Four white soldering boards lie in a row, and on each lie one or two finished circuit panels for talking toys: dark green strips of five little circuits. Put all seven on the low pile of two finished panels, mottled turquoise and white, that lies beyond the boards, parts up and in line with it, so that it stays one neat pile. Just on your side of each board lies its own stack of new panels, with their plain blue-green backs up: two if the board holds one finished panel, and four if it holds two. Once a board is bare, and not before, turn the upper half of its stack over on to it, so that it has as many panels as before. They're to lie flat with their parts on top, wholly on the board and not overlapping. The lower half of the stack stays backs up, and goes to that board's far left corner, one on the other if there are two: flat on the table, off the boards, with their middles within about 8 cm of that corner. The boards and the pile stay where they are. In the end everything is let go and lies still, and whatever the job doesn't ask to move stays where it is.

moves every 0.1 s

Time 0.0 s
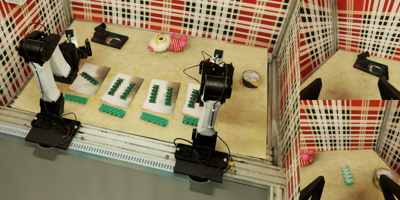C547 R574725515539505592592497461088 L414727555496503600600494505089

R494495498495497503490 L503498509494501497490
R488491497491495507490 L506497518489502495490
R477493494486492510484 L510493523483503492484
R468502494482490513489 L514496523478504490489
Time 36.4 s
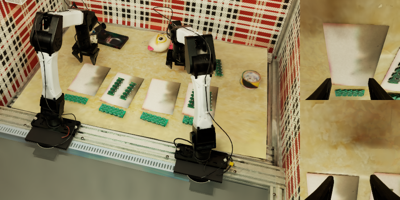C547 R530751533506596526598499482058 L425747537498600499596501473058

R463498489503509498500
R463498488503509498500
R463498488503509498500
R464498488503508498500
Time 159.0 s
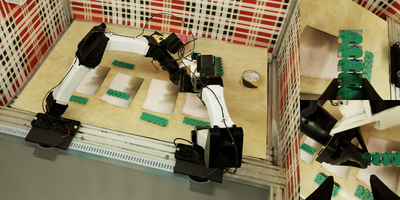C547 R537725480480569570598516513058 L542741491565570470495465406036

R527509476486488474500 L513534490523512515490
R526510476485486475500 L509538492523512516490
R525510475484485476500 L507541493523513516490
R524510474484484478500 L499543496521512516490
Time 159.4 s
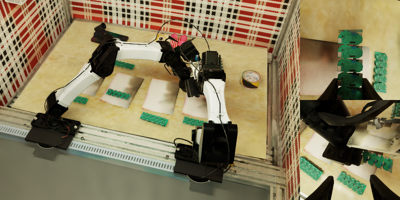C547 R544726474490580559597494524058 L551748488557580480483488402036

R523509474483483479500 L491544498520511515490
R517507480487487485500 L486534501514507513490
R515506481487487487500 L486522502508503510490
R514505481487488489500 L490512503504501507490
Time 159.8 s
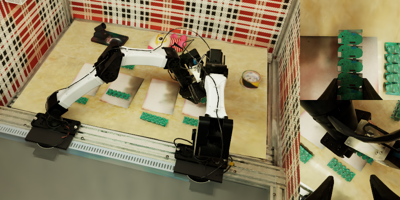C547 R549728470495587549591483538058 L550756487549587488476500403036

R515504482488488490500 L492508502502500505490
R511503486490491493500 L493507501501500505490
R509503486491492494500 L492509500500499505490
R508502487491493495500 L493508499499499504490
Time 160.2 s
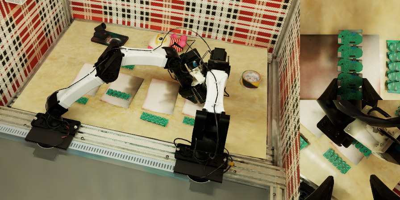C547 R552729467498591542586480548058 L549756488547588489476501403036

R509502487491493495500 L494507499499499503490
R509502487491493495500 L496506499
R509503486491493495500 L496506499
R508502487492494496500 L497506499
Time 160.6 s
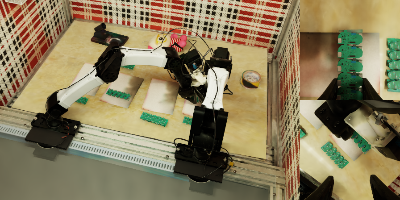C547 R555729465499593537581479555058 L548757488546588489476500403036

R505501489493496498500 L498505499
R503501491495498499500
R502501493496500500500
R501501493496501500500
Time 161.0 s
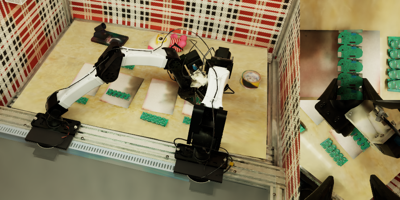C547 R556729464500593536579478558058 L548758488545589489476500403036

R501501493496501500500
R501500494497501500500
R501500496
R501500498
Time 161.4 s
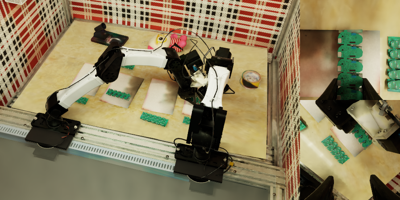C547 R556730463500594533579480558058 L548758488545589489476500403036

hold
hold
hold
L500507500
L500514499500501500490
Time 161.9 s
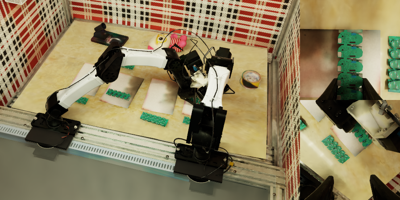C547 R556730463500595533579480558058 L547760488544589489476499403037

L501517499
L504513500
L505508501501501497490
L505505501501501497490
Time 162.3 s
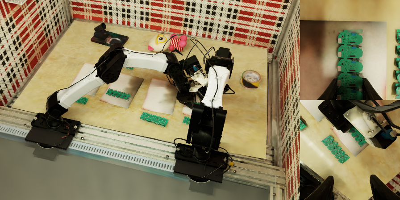C547 R556730463500595533579480558058 L547765487543589488476499403037

L505501501501501497490
L504500501
L503499501
L503499501
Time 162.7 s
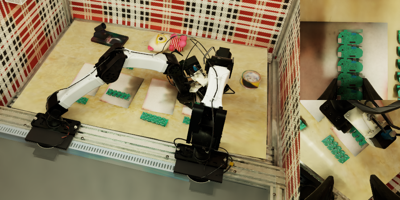C547 R556730463500595533579480558058 L547765488544589488476499403037

L503499500501501499523
L503499500501501499523
L503499502501501498517
L505499506502500498500
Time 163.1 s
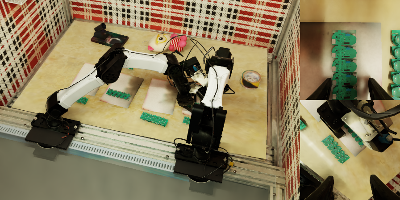C547 R556730463500595533579480558058 L547765485543589487475497403058

L505498505502500498500
L505498505502500498500
R496499500497494499500 L505485505502500498500
R493498500494489498500 L504472505
R489512499490483497500 L495466511502501500500
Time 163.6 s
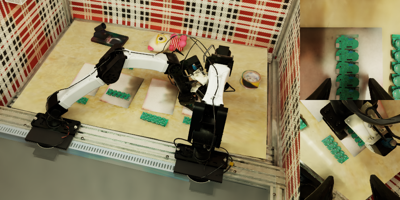C547 R555729464499595531576480562058 L549762486545588488475500403059

R485528496487478497500 L484465517502501502500
R487535493486479496500 L467474520501501506500
R489537492487481496500 L456473521501501506500
R491534495490482496500 L450469519502502505500
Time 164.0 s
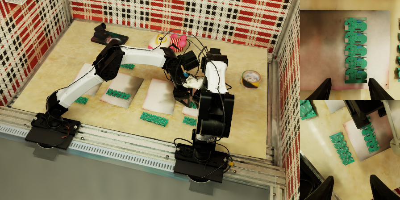C547 R551738463497598517561488578058 L540762492538592488475498403059

R494524496493488497500 L466465511502502501500
R495523496494488497500 L470465508503503499500
R494525496493487497500 L467471507503503500500
R492532493490484497500 L456476508503503502500
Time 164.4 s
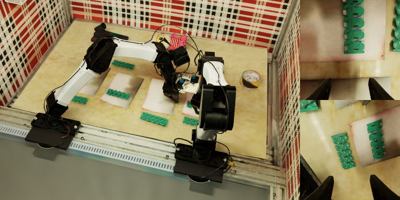C547 R550744464497599511550492586058 L528760494534593488473497404059

R494525492491488498500 L470474510503502500500
R495522493493488498500 L471472511503502499500
R495521494494488498500 L468474509503502499500
R494526492492487497500 L456478506503503501500
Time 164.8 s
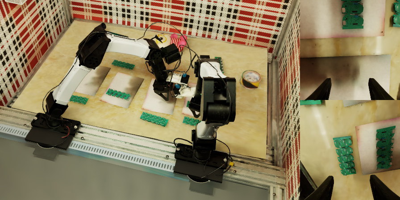C547 R548750465498600506540495591058 L517759497530595489472497404059

R496522491492490498500 L468477506503502500500
R498514491495494498500 L470476507504502499500
R499507491497496499500 L467478506504502500500
R499506490496497499500 L455481505503502502500
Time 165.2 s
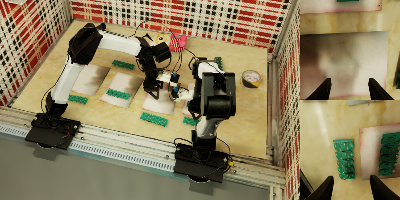C547 R548753465499600504535497593058 L506758498527596490471498404059

R499506488496497499500 L467480506503502501500
R498506488496498500500 L467480506503502501500
R499505489496498500500 L464482503503503501500
R499502493 L452485501502503503500
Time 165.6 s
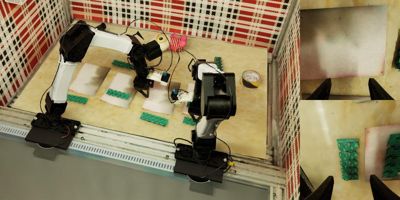C547 R548755463500600501534499594058 L495757500524597491469499405059

R499500496 L465483502502502502500
R499500496 L466482503502502502500
R500500497 L462485500502503502500
R500500498 L451488499502503504500
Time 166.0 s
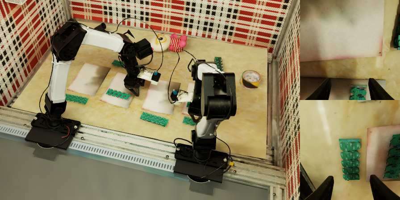C547 R547755463500600500533500594058 L485756501522597493468500405059

L463486500502502503500
L464485500502502503500
L460488498502503504500
L448491497501502505500
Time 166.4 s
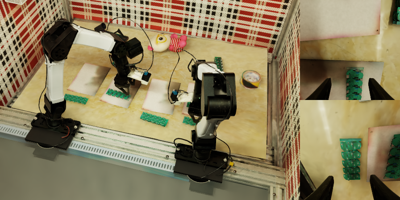C547 R547755462500600500533500594058 L474755503519598495467501406059

L461489497501502504500
L461489496501503504500
L459490495501503505500
L448492493500503506500
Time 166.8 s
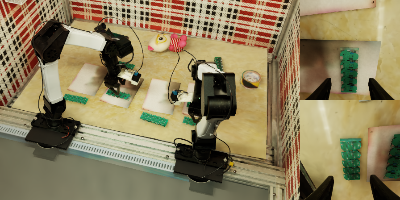C547 R547755462500600500533500594058 L463755503516599496466502406059

L460491494500502505500
L461491493500503505500
L458493492500504505500
L448494490500503506500
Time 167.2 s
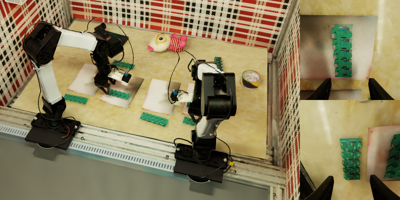C547 R547755462500600500533500594058 L452755504513599498465502406059

L459493491500502505500
L461493490500503506500
L458495489499504506500
L447496487499503507500
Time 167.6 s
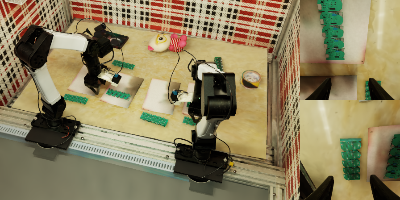C547 R547755462500600500533500594058 L440755504509600500465503406059

L459494487499503506500
L463494486499504506500
L466496486498504505500
L462498484497503506500
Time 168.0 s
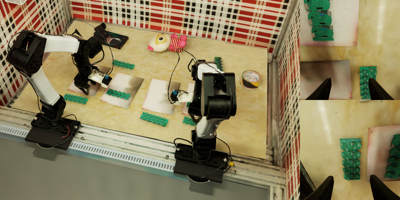C547 R547755462500600500533500594058 L430755503505600502464504407059

L466497484497503505500
L472496485498504505500
L480496486497503504500
L482496485497503503500
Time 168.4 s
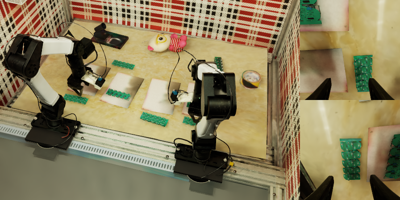C547 R547755462500600500533500594058 L424755502503600503462504408059

L484497485497502503500
L483498484497501503500
L484497484497501503500
L484498484496501503500
